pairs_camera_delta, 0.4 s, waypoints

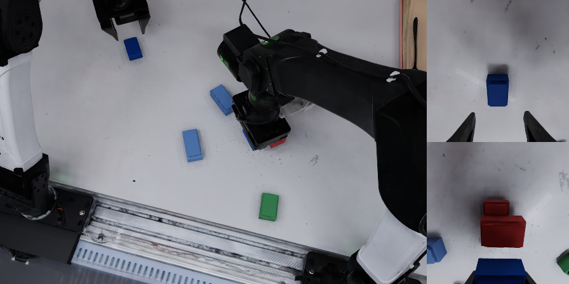R 82 -16 725, 0 40 92, 41 84 -36, 47. L -188 -247 827, 0 42 91, 95 -30 13, 52. Camera 720, -1 -41 -91

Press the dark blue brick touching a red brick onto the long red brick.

R: position x=+1 y=-8 z=+0 rotation rx=+2.4 ry=-1.2 rz=-0.1 grip=-14 | L: position x=+0 y=+0 z=+0 rotation rx=+0.0 ry=-0.1 rz=+0.1 grip=-1
